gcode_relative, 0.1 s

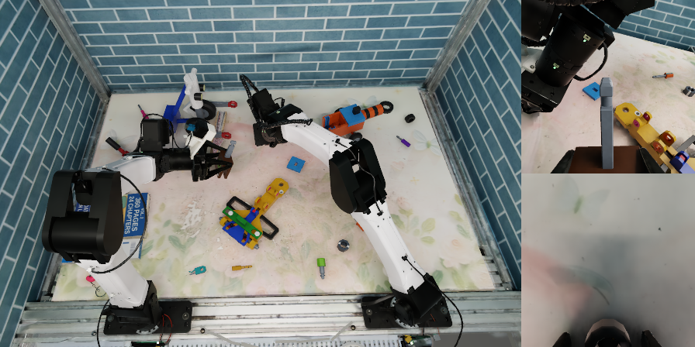R 525 3 15, 50 6 -86, 12 -99 0, 51. L 365 122 134, 18 -94 -28, -95 -24 18, 48. Camera -100 31 833, 51 0 -86, -2 -100 -1

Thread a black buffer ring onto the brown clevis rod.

T1 G91 G1 X0.0 Y0.0 Z0.0 A0.0 B0.0 C0.0 S50.8
T2 G91 G1 X0.4 Y0.3 Z0.2 A0.0 B-0.2 C0.0 S33.9
